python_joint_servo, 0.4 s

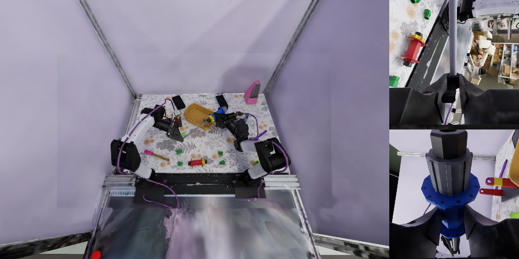R joints 17 88 25 73 -18 94, 351 -103 238, 80 58 16, 12 10 -99, 34. L joints -14 88 73 -75 69 15, 187 100 238, -22 -91 -36, -34 -27 90, 21. Camera -174 11 958, 51 2 -86, 1 -100 -2
right.servo_j([0.296, 1.531, 0.435, 1.267, -0.318, 1.640])
right.gripper.move(0.034)
left.servo_j([-0.240, 1.542, 1.278, -1.306, 1.201, 0.253])
left.gripper.move(0.021)

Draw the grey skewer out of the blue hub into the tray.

right.gripper.move(0.000)
left.servo_j([-0.200, 1.536, 1.247, -1.412, 1.243, 0.357])
left.gripper.move(0.000)
